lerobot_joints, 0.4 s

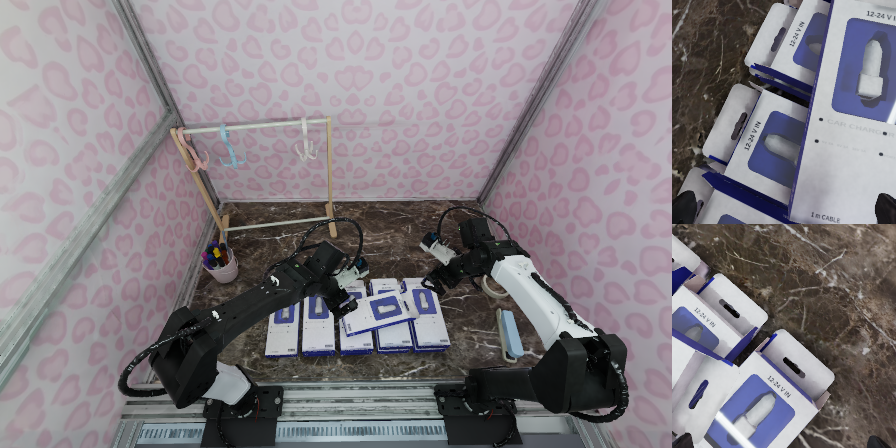R joints 5 77 64 -56 -17 -34, 290 -230 158, 31 33 -89, 68 -73 -4, 97. L joints -43 83 61 -37 12 18, 243 35 140, 24 -49 -84, -90 -44 0, 98. Camera -119 65 876, 64 -1 -77, -1 -100 0
{"right_j1.pos": 5.0, "right_j2.pos": 77.5, "right_j3.pos": 64.1, "right_j4.pos": -56.0, "right_j5.pos": -17.2, "right_j6.pos": -34.1, "right_grip.pos": 99, "left_j1.pos": -42.9, "left_j2.pos": 83.5, "left_j3.pos": 61.4, "left_j4.pos": -36.9, "left_j5.pos": 11.5, "left_j6.pos": 18.4, "left_grip.pos": 100}

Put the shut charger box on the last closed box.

{"right_j1.pos": 2.5, "right_j2.pos": 75.5, "right_j3.pos": 64.7, "right_j4.pos": -56.4, "right_j5.pos": -14.6, "right_j6.pos": -30.5, "right_grip.pos": 100, "left_j1.pos": -55.8, "left_j2.pos": 93.1, "left_j3.pos": 67.9, "left_j4.pos": -33.6, "left_j5.pos": 9.0, "left_j6.pos": 18.1, "left_grip.pos": 100}
